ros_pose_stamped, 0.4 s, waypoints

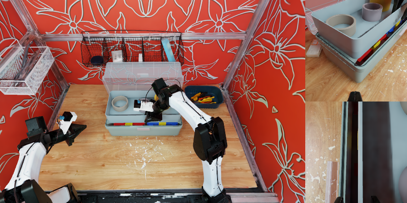R 359 -19 164, 1 57 -82, 100 1 2, 28. L 287 275 196, 62 -69 -38, -74 -67 0, 0. Camera -132 -56 877, 64 1 -76, 0 -100 -1
right_pose: {position: {x: 0.3593, y: -0.0193, z: 0.1644}, orientation: {x: -0.668, y: -0.682, z: -0.218, w: 0.204}}
right_gripper: {position: 0.0276}
left_pose: {position: {x: 0.2868, y: 0.2755, z: 0.1963}, orientation: {x: 0.759, y: -0.338, z: 0.509, w: 0.225}}
left_gripper: {position: 0.0000}

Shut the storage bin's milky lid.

right_pose: {position: {x: 0.3867, y: -0.0405, z: 0.2546}, orientation: {x: -0.686, y: -0.666, z: -0.281, w: 0.085}}
right_gripper: {position: 0.0281}
left_pose: {position: {x: 0.2866, y: 0.2754, z: 0.1962}, orientation: {x: 0.759, y: -0.338, z: 0.509, w: 0.226}}
